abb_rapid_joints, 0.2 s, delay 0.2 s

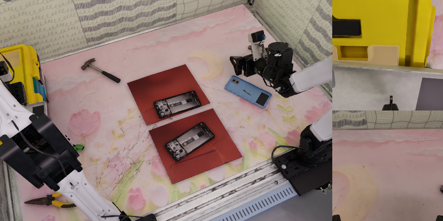R joints 1 89 24 43 0 1, 394 -297 95, 92 1 -39, 1 -100 -2, 91. L joints 21 118 126 -92 0 25, 375 454 210, 11 2 -99, -6 -100 -2, 3. Camera -122 236 837, 47 -21 -86, -40 -92 0
T_ROB_R: MoveAbsJ [1.0,89.4,23.8,43.0,-0.1,1.0], vmax, fine, tool0;
T_ROB_R: g_MoveTo 90.6;
T_ROB_L: MoveAbsJ [21.4,117.9,126.2,-92.2,0.3,24.8], vmax, fine, tool0;
T_ROB_L: g_MoveTo 2.8;

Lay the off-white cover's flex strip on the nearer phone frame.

T_ROB_L: MoveAbsJ [6.8,94.8,96.5,-84.1,-1.0,30.8], vmax, fine, tool0;
T_ROB_L: g_MoveTo 0.0;
